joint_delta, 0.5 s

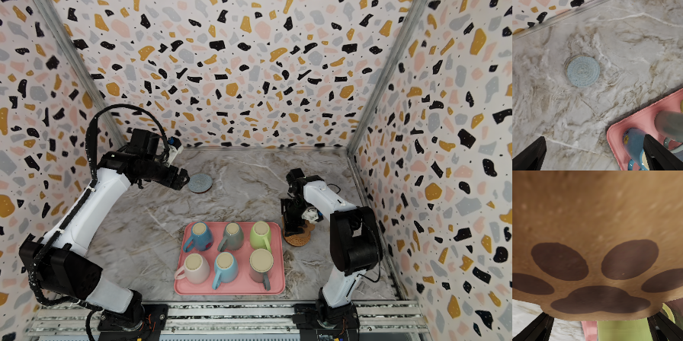R joints 14 101 70 -59 -14 103, 294 -194 70, -3 23 -97, -100 -2 3, 89. L joints -13 90 92 -59 7 10, 374 198 257, 52 -25 -82, -43 -90 1, 91. Camera -137 -56 886, 65 -2 -76, -1 -100 2

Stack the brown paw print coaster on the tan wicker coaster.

R497438461504491508496 L500500500500500500501
